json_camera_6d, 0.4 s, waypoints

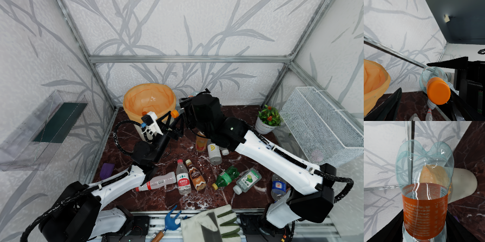R 6 -56 583, -45 -43 78, 21 80 56, 59. L -27 -22 582, 46 -87 19, 62 16 -76, 80. Camera 795, 0 -64 -77
{"right": {"position": [0.006, -0.056, 0.583], "rotation": [0.867, -0.419, 0.271, 0.210, 0.800, 0.562], "gripper": 0.059}, "left": {"position": [-0.027, -0.022, 0.582], "rotation": [-0.634, -0.468, -0.616, 0.624, 0.162, -0.765], "gripper": 0.080}}

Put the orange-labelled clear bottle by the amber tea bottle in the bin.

{"right": {"position": [0.005, -0.054, 0.586], "rotation": [0.864, -0.427, 0.268, 0.224, 0.801, 0.555], "gripper": 0.018}, "left": {"position": [-0.027, -0.031, 0.565], "rotation": [-0.656, -0.430, -0.620, 0.604, 0.193, -0.773], "gripper": 0.080}}
